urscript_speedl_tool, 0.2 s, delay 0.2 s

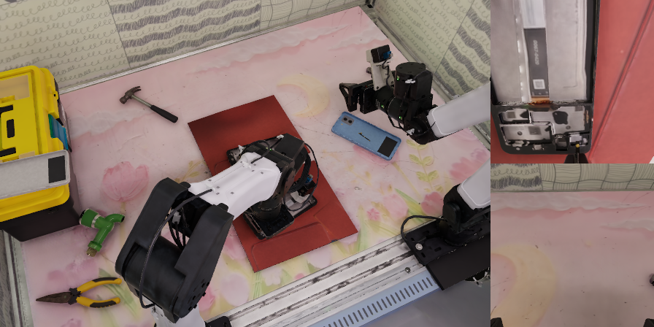R 285 742 685, -38 39 84, 92 2 40, 91. L 43 789 326, 1 100 1, 56 0 -83, 3. Camera 837, 0 86 52, 100 0 0

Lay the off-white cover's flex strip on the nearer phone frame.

speedl(in_tool([0.000, 0.000, 0.000, 0.00, 0.00, 0.00]), a=5) # right
rq_move(0) # right
speedl(in_tool([-0.003, -0.001, -0.002, 0.00, 0.00, -0.01]), a=5) # left
rq_move(255) # left
